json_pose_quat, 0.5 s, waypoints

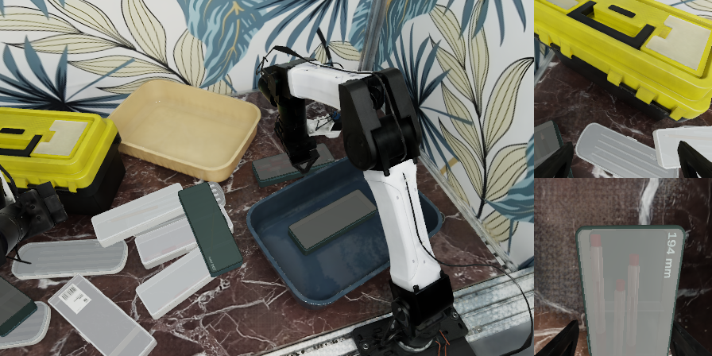R 437 -252 29, 1 -16 -99, -100 -2 -1, 79. L 338 285 176, 79 9 -61, 16 -98 7, 95. Camera -134 10 704, 61 -20 -77, -30 -95 1
{"right": {"position": [0.437, -0.252, 0.029], "rotation": [0.053, 0.713, -0.697, 0.060], "gripper": 0.079}, "left": {"position": [0.338, 0.285, 0.176], "rotation": [0.005, -0.894, -0.087, -0.440], "gripper": 0.095}}

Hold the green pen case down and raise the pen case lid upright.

{"right": {"position": [0.432, -0.249, 0.027], "rotation": [0.052, 0.713, -0.698, 0.048], "gripper": 0.080}, "left": {"position": [0.339, 0.285, 0.176]}}
